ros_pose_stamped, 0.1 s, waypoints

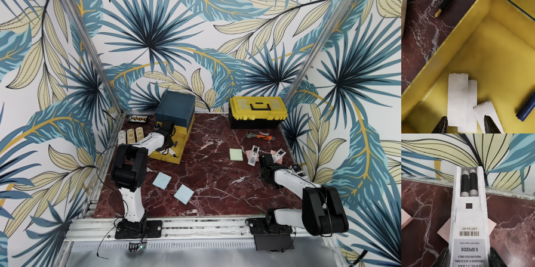R 205 -428 78, 15 -80 -58, -98 -19 2, 40. L 427 237 59, 40 19 -90, 41 -91 -1, 36. Camera -113 76 901, 60 -6 -80, -3 -100 5
right_pose: {position: {x: 0.2054, y: -0.4280, z: 0.0780}, orientation: {x: 0.689, y: -0.559, z: 0.349, w: 0.300}}
right_gripper: {position: 0.0396}
left_pose: {position: {x: 0.4265, y: 0.2366, z: 0.0585}, orientation: {x: -0.953, y: -0.202, z: -0.221, w: 0.051}}
left_gripper: {position: 0.0359}

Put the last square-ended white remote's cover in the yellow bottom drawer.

right_pose: {position: {x: 0.2060, y: -0.4271, z: 0.0779}, orientation: {x: 0.689, y: -0.559, z: 0.350, w: 0.300}}
right_gripper: {position: 0.0000}
left_pose: {position: {x: 0.4210, y: 0.2366, z: 0.0906}, orientation: {x: -0.953, y: -0.198, z: -0.223, w: 0.049}}
left_gripper: {position: 0.0369}
